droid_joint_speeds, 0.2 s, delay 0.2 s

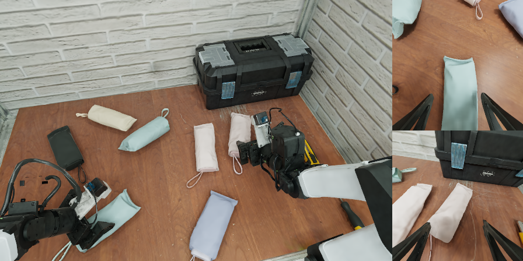R joints 5 84 23 32 1 -4, 375 -274 79, 87 6 -49, 11 -99 8, 94. L joints -7 71 30 -22 30 46, 244 193 56, 33 -53 -78, -86 -51 -2, 86. Camera -41 -1 701, 61 -13 -78, -21 -98 0

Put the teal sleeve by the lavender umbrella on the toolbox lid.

[0.13, -0.17, 0.13, -0.38, -0.28, -0.15, 0.00, 0.43, 0.16, 0.47, -0.60, 0.18, 0.60, 0.09]
